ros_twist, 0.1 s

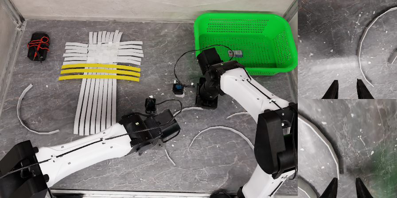R 354 -199 47, 9 6 -99, 98 -16 8, 28. L 206 -18 87, 24 -14 -96, -8 -99 13, 28. Camera 4 -2 859, 40 -1 -92, 0 -100 1

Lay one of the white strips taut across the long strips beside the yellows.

right_twist: {linear: {x: -0.006, y: -0.001, z: -0.001}, angular: {x: -0.01, y: -0.03, z: 0.03}}
right_gripper: {position: 0.028}
left_twist: {linear: {x: -0.096, y: -0.155, z: -0.070}, angular: {x: 0.12, y: 0.51, z: 1.31}}
left_gripper: {position: 0.028}
